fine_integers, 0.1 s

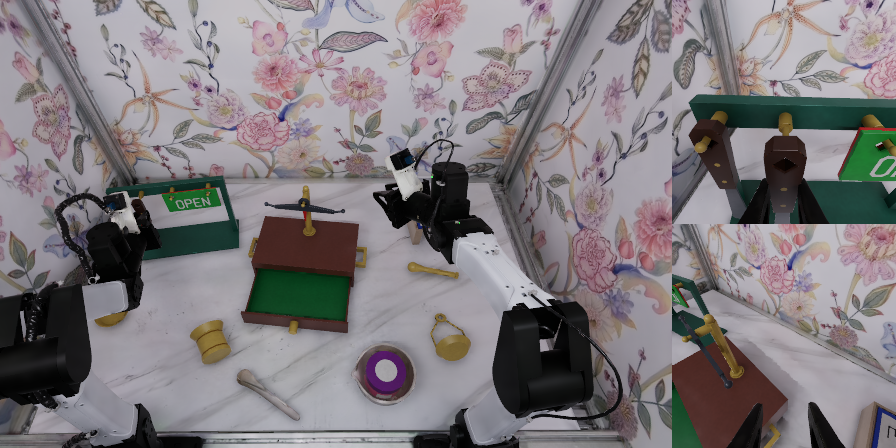R 457 -159 253, 74 57 -36, 62 -79 0, 32. L 464 395 171, 97 15 -17, 16 -99 5, 20. Camera -144 -53 865, 64 0 -77, -1 -100 0
45656,-15906,25334,-21965,-7553,-15109,3220,46412,39531,17130,-23426,-2388,-19773,1962

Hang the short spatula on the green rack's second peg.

45657,-15907,25355,-21958,-7540,-15115,3224,46820,39519,16872,-23436,-2397,-19558,0
